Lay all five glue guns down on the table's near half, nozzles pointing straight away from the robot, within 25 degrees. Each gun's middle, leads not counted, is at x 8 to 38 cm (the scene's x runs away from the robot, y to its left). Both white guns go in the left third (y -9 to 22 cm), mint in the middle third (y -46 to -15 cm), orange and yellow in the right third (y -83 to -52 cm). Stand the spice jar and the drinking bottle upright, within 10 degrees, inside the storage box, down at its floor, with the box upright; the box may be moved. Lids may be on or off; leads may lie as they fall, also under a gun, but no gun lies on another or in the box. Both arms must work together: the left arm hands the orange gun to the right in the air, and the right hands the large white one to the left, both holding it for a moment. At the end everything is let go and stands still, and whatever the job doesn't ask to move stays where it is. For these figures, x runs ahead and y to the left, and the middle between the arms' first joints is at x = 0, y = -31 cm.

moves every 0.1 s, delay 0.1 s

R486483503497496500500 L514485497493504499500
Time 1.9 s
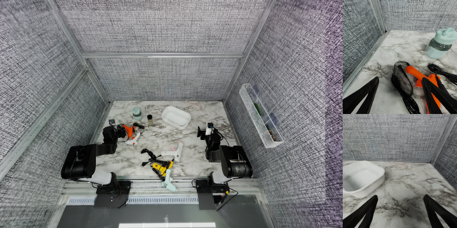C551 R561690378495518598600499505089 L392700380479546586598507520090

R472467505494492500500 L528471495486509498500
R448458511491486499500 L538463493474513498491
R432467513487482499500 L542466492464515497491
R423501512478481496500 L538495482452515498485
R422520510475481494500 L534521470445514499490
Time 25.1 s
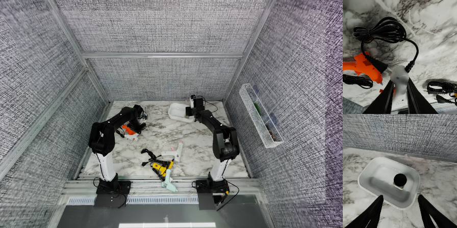C551 R538681409487564575598500517067 L434700374501600502582500443026

R501496494 L486437475496550503490
R501494496 L483454472495553503490
R501494496 L480476470495553503490
R501494496 L481488473496552503490
R501492497 L477504475498550502490
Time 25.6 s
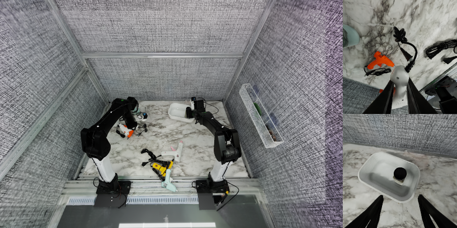C551 R538683408487566574598500517067 L431683368500600499536499407026

R500491499 L473516474498550501490
R500492500 L461529476499543501490
R500496500 L452536482502537500490
L447539488504526499490
L445541493505517499490
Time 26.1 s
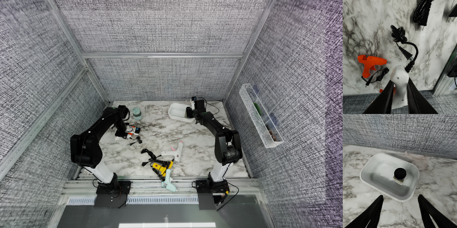C551 R538680408487564575598500517067 L413697353500600493490493401026

L452541498505511500490
L458541500505508500490
L474536503505507500490
L485533506505506501490
L494532507503505501490
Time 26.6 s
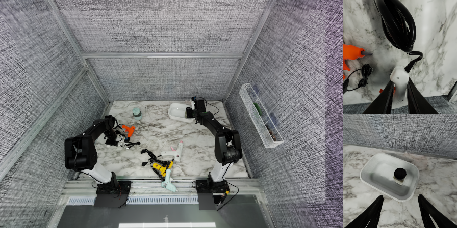C551 R538680408487564575598500517067 L400710351500600496485496401026

L497533506502503500490
L499524505
L500514504
L500506504
L500505502
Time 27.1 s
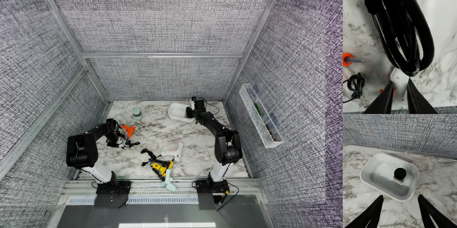C551 R538680408487564575598500517067 L400717352499600499482499402026

L500505499
L500505498
L501504498
L501503498
L500502498
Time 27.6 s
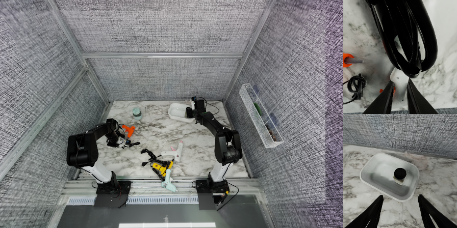C551 R538680408487564575598500517067 L400718352499600499481499402026

hold
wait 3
L500500499499500500527
L500500499499500500527
L500500499499500500523
hold
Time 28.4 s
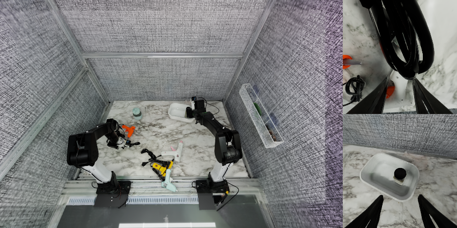C551 R538680408487564575598500517067 L400719352500600498481498402051

hold
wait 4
L500479501
L500460501
L506440497501497500500
L513429489502494500500
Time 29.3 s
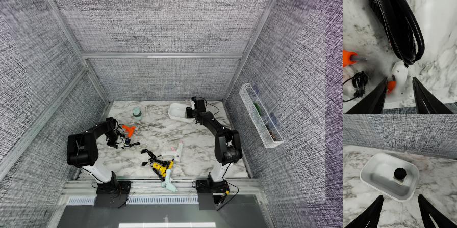C551 R538680408487564575598500517067 L400708354500600499482499402052

L525436476500492500500
L534448468498491500500
L548466456496494499500
L556475450496496500500
L563484447498501500500
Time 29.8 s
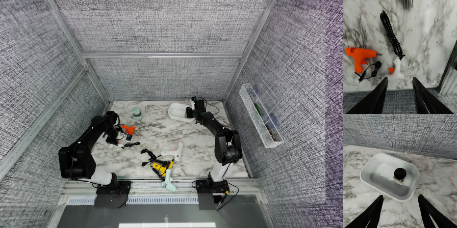C551 R538680408487564575598500518067 L417690343499600500483500401052

L563493444498504500500
L561499445498507500500
L560500448498508500500
L560500451499509500505
L561500452500509499505
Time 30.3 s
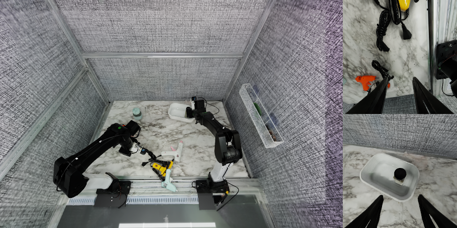C551 R538680408487564575598500518067 L442689324498600498463497407054

L561500452501508499500
L563500455501506499500
L566498458501502498500
L568496459502499496500
L570498458502495495500
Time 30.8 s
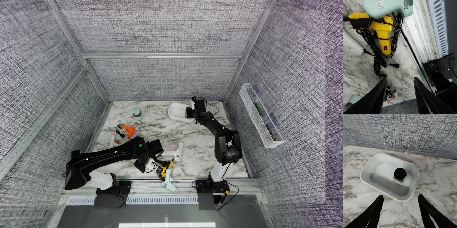C551 R538680408487564575598500518067 L468690305494600498446495416056

L570499457501492495500
L570506458501489495500
L569513458501487495500
L559522462500486495500
L551528468500486495500
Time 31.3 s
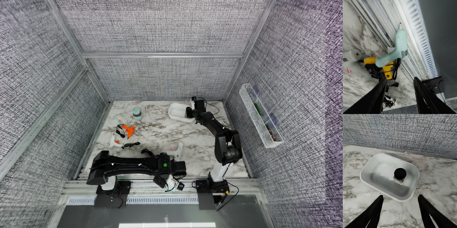C551 R538680408487564575598500518067 L494695287494600500450497413056

L533519481500489495500
L522507490500492495500
L514497496499494494500
L512494497499497494500
L509495497499498495500
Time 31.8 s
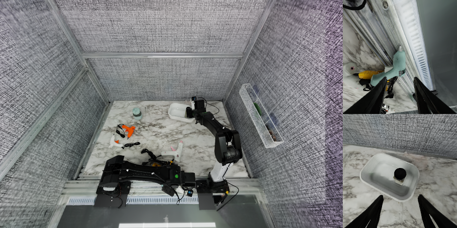C551 R538680408487564575598500518067 L500701283494600501458498409056

L508495497499499495500
L507495497499499496500
L506496497500499497500
L504496498
L502497499
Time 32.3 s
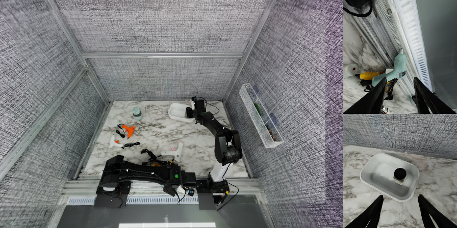C551 R538680408487564575598500518067 L502700283497600500460499409056

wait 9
L501514498
L502529496500501499500
L501542497
L500551498
L502546500
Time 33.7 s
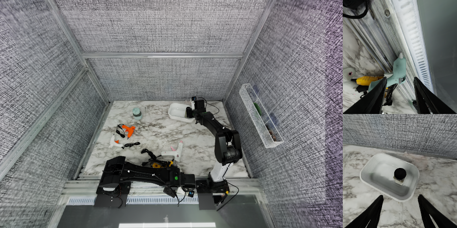C551 R538680408487564575598500518067 L501707282498600500459499409056

L504543500
L502533500
L499524500
L497518500
L495517500500500504500
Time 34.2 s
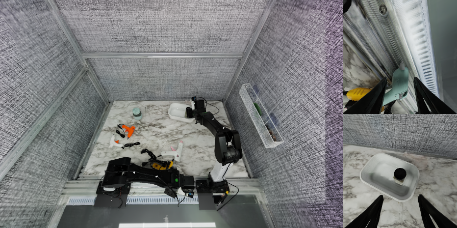C551 R538680408487564575598500518067 L504714282502600500459501409056

L493517500500500505500
L493517500500500505500
L493515500500500505500
L495510500500500503500
L498504500
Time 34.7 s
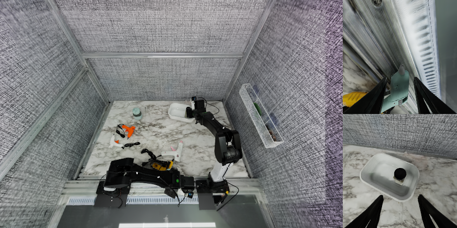C551 R538680408487564575598500518067 L502718282498600500459499409056

hold
hold
hold
L499499500500500500460
L499499500500500500460
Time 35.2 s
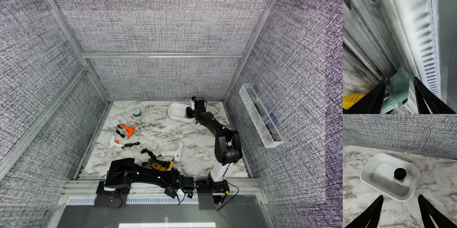C551 R538680408487564575598500518067 L502718282498600500459499409037

L500499500500500500463
L500499500500500500465
L500499500500500500465
L500499500500500500465
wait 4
L500482500
L500464501
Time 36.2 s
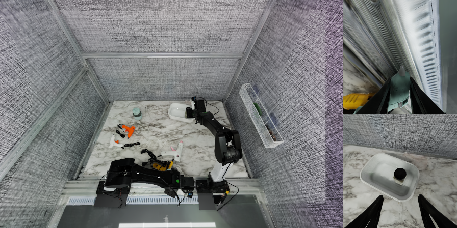C551 R538680408487564575598500518067 L502718282497600500459499409036

L494443509500493499490
L490427518500487498490
L478419529500478498490
L469418540500470500490
L461424545500465502490
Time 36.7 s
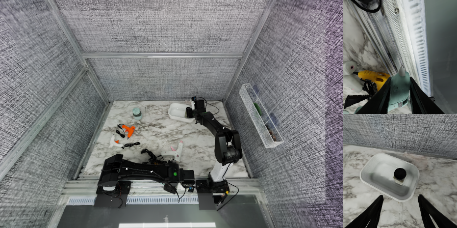C551 R538680408487564575598500518067 L500696289501600499475499403036

L457428544500463503490
L453438547500459500490
L449446551501456497490
L444463557501452498490
L445477560500451499490
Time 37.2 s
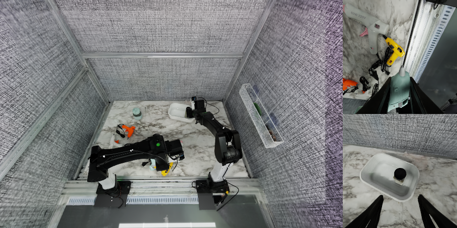C551 R538680408487564575598500518067 L484674310504600500529498404036

L446495561499450503490
L447508560496451506490
L448513559496452505490
L450516560497453504490
L454520560498454503490
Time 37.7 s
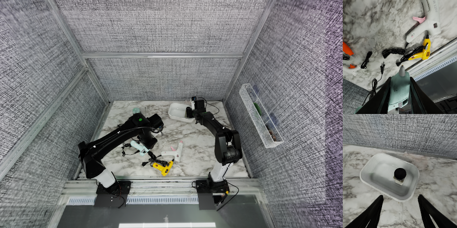C551 R538680408487564575598500518067 L461675336501600498583498444036

L458522562500455501490
L475528564501461501490
L490532566502466500490
L517536560503476500490
L535537553504484499490
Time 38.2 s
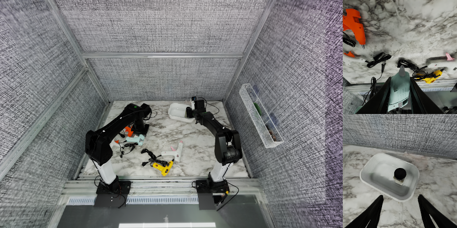C551 R538680408487564575598500518067 L451690361499600494600501493036

L548535542505491499490
L555534536505494499490
L552534531504496498490
L545535528504496499490
L527533520503496499490
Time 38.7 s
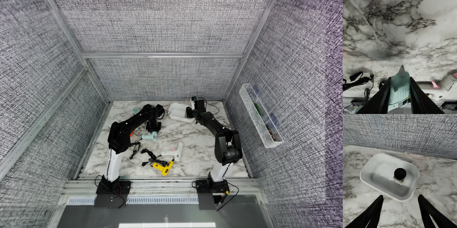C551 R538680408487564575598500518067 L471707372499600496600501497036

L515531514503496499490
L505527510503497499490
L501527507502498499490
L500522505
L500514505
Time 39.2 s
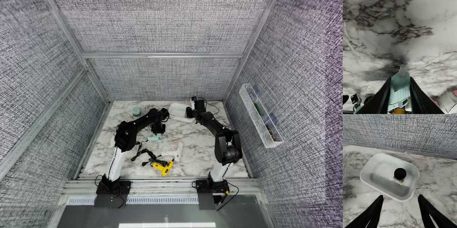C551 R538680408487564575598500518067 L473716374500600498600500499036

L500508504
L499505503
L498505502
L498505502
L497505501
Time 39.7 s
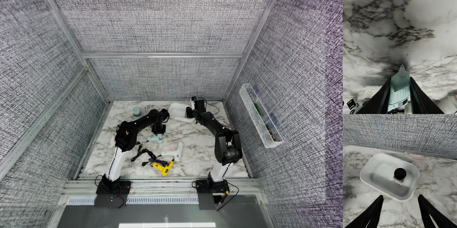C551 R538680408487564575598500518067 L474717375501600498600499499036

L497504501
L497502501
L497500501
L498500500
hold
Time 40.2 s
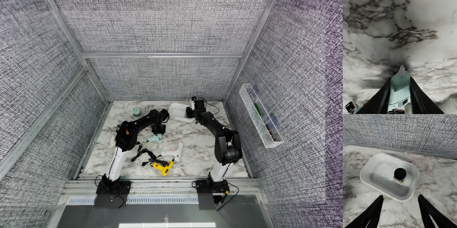C551 R538680408487564575598500518067 L474718375501600498600499500036

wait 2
R490503479492504507500 L500499500500500501527
R480505458485509514500 L500499500500500501527
R471508435476515519500 L499499500500500501524
R464506422472518522500
R465507418469521520500 L500478500
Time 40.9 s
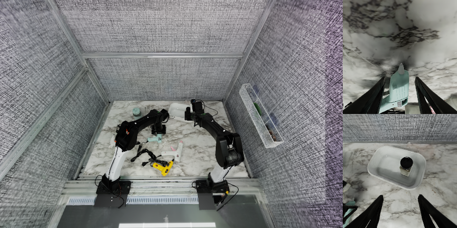C551 R530681395483573566598516509067 L473718375500600498600500500062

R470513415466524518500 L499457500
R473518413464525514500 L491439501501502500500
R474518411463525510500 L481431500501503500500
R475516411464525505500 L461439496499507501500
R476514411465525501500 L447441495500510500500
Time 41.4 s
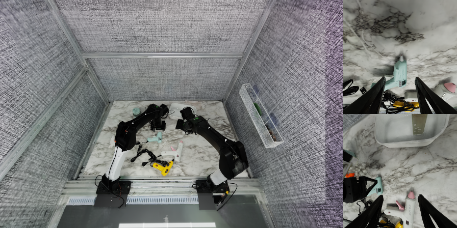C551 R514685365480590538593530478067 L470703376500600497600500499062

R477510413469524497500 L432452496501516499500
R478507416472524493500 L425464496502520499500
R479513419475521489500 L425479496501523499500
R481521422478520486500 L431489499502524499500
R487531433482516485500 L432500502504523498500
